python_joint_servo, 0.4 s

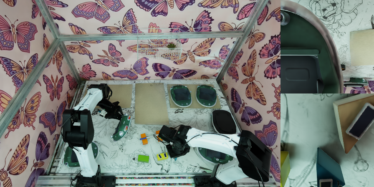R joints 55 87 50 -55 3 39, 137 -120 46, 1 -6 -100, 28 -96 6, 24. L joints -4 111 89 -78 36 -76, 320 183 130, -17 -58 -80, 97 -25 -2, 20. Camera -116 61 883, 63 1 -77, -1 -100 -2
right.servo_j([0.966, 1.522, 0.879, -0.967, 0.053, 0.675])
right.gripper.move(0.024)
left.servo_j([-0.075, 1.930, 1.548, -1.354, 0.627, -1.335])
left.gripper.move(0.020)

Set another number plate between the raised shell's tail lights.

right.servo_j([0.955, 1.538, 0.879, -0.950, 0.051, 0.677])
left.gripper.move(0.000)
